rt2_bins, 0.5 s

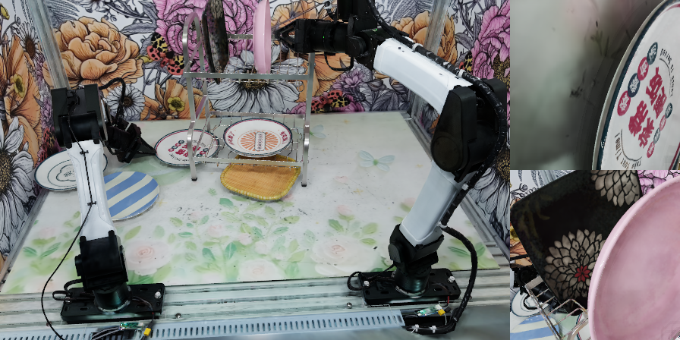R 378 -72 423, 67 73 -17, 68 -69 -26, 24. L 517 295 31, 32 -70 -64, 19 -61 77, 5. Camera -556 42 763, 79 -4 -61, -6 -100 -1

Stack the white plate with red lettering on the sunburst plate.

0 128 127 128 128 129 128 190 125 153 132 127 129 126 255
